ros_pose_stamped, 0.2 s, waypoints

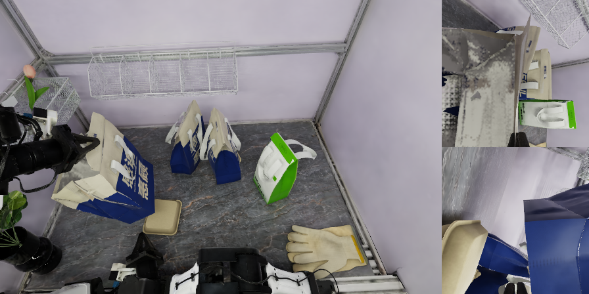R 167 183 94, 94 32 -10, -1 32 95, 1. L 299 242 402, 71 -47 -52, 12 -65 75, 1. Camera -88 -67 824, 64 -1 -77, -4 -100 -2
right_pose: {position: {x: 0.1669, y: 0.1834, z: 0.0938}, orientation: {x: 0.334, y: 0.662, z: 0.478, w: 0.471}}
right_gripper: {position: 0.0011}
left_pose: {position: {x: 0.2988, y: 0.2417, z: 0.4019}, orientation: {x: 0.846, y: 0.212, z: 0.331, w: 0.360}}
left_gripper: {position: 0.0009}

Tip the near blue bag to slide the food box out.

right_pose: {position: {x: 0.1678, y: 0.1766, z: 0.0919}, orientation: {x: 0.369, y: 0.658, z: 0.480, w: 0.447}}
right_gripper: {position: 0.0044}
left_pose: {position: {x: 0.3230, y: 0.2625, z: 0.3926}, orientation: {x: 0.872, y: 0.173, z: 0.317, w: 0.330}}
left_gripper: {position: 0.0000}
